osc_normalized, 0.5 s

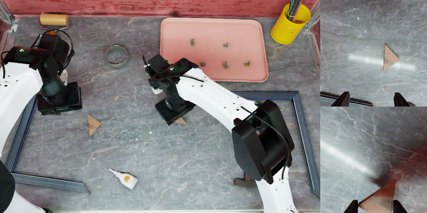R 329 -41 40, -3 -2 -100, 58 -81 0, 37. L 316 260 123, 0 -1 -100, 19 -98 1, 51. Camera 15 13 836, 40 -1 -92, 0 -100 1

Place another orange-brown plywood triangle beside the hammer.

[-0.043, -0.623, -0.017, -0.005, 0.007, 0.011, 0.38, 0.000, 0.000, 0.000, 0.000, 0.000, 0.000, -0.17]
